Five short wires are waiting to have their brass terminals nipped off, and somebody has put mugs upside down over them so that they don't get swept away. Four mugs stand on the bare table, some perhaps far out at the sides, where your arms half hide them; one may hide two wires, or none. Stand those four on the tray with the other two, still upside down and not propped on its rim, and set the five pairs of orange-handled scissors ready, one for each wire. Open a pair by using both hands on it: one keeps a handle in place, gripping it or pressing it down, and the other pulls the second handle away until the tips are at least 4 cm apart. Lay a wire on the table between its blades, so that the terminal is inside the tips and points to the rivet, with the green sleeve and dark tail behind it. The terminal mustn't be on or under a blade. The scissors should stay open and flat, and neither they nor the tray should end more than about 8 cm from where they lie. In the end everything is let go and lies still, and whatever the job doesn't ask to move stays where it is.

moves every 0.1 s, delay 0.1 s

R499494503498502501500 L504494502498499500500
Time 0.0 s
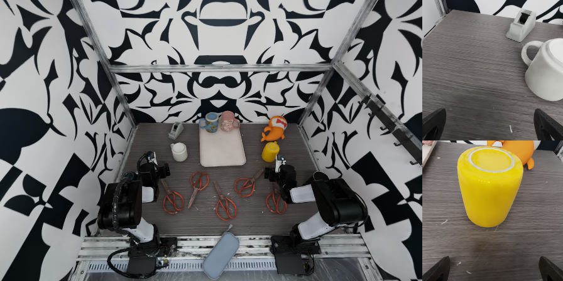C551 R591713378507551586599488499094 L431710377489546588599495514094

R497487506496504503500 L509488503497499500500
R495474511489510506500 L517479501487494500500
R494462514483515509500 L522471498480490500500
R497463508478519510500 L532472499475485500500
R501477495472520509500 L535486494471481501500
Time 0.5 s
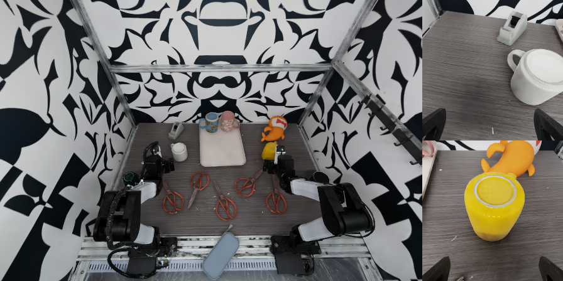C551 R587699386509558581600497491094 L441697382488553584599496516094

R501487493479515506500 L539507498474485501500
R499486501489509504500 L538517504480490501500
R500495501494505501500 L526519505487494502500
R501500500496503500500 L519510507493497501500
R501500499498502499500 L508500505498498501500
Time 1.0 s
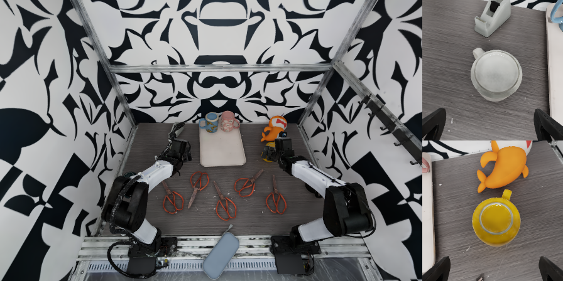C551 R586692388513569572598502481094 L458698386485569570598499522094

R501498500 L502496504
R501497501 L498497501500497501500
R501496502 L498498501500497501500
R501496502 L498498501
R501496502 L499497501
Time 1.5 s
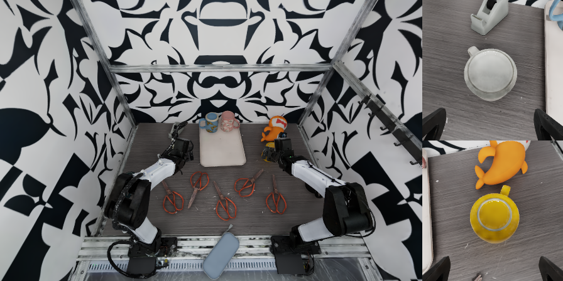C551 R587693387514570570598501480094 L460698387484570570597499522094

R500498502 L499498501
R500499501
hold
hold
hold
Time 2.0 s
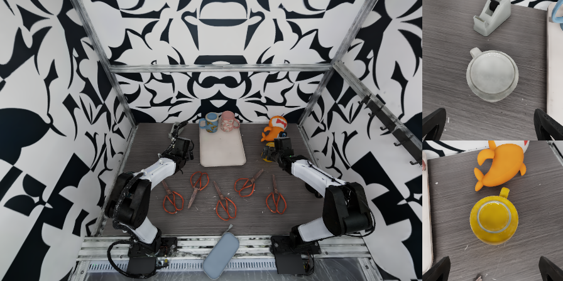C551 R587692388514569570598500480094 L459698387482570569597500524094

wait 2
R500500511503499501500 L502500511503502499500
R499500522507499501500 L504501521506503498500
R502514531507499501500 L502514530506503499500
R504524536507498501500 L501525534505504499500
R508530536504498501500 L495529534503503499500
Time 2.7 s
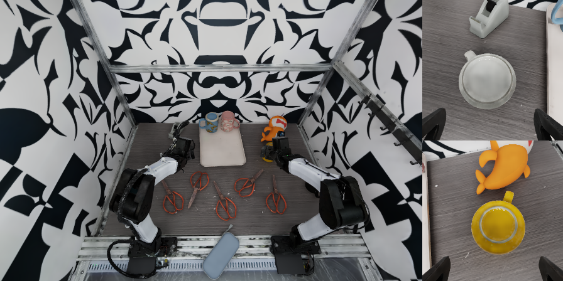C551 R586699394515569571598501480094 L460704392483569570597500524094

R509528534502499500500 L492528533501502499500
R507516529502499501500 L493515528501502499500
R504507524502499501500 L495506523502502499500
R503499515503498501500 L498499514502502499500
R502498509502498501500 L499498508502502499500
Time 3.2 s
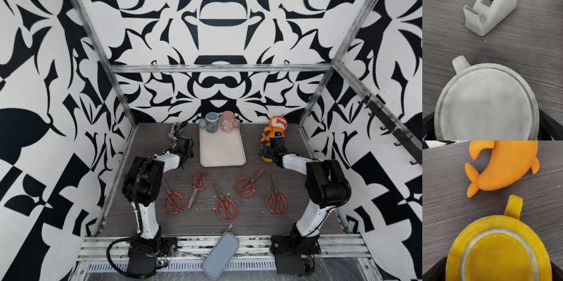C551 R589708403516570570598500478094 L457713401481570569597501525094

R501499504 L500499505501503499500
R501499503 L500500504
R501500503 L500500504
R501500502 L499500504
R501500502 L499500503
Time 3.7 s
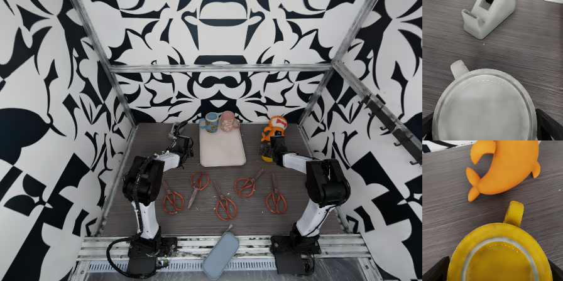C551 R589708403515570570598500479094 L457712401482570569597501524094

L500500502
hold
hold
hold
hold
